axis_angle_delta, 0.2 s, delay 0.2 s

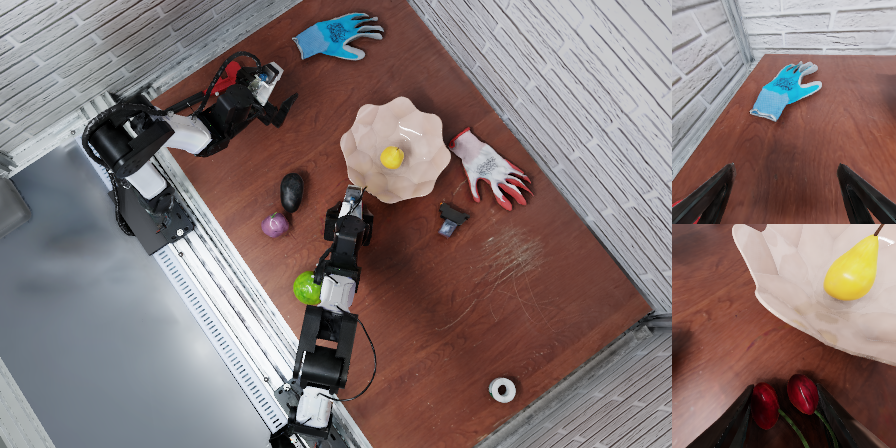R 355 30 15, 54 55 -64, 71 -70 0, 52. L 382 358 78, 87 23 -44, 22 -97 -8, 90. Camera 166 -170 1443, 10 13 -99, 81 -59 0

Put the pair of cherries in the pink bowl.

right position: -1.3 -2.9 9.5; rotation: -0.69 0.69 -0.22 16.9; gripper: 4.8
left position: 0.0 0.0 0.0
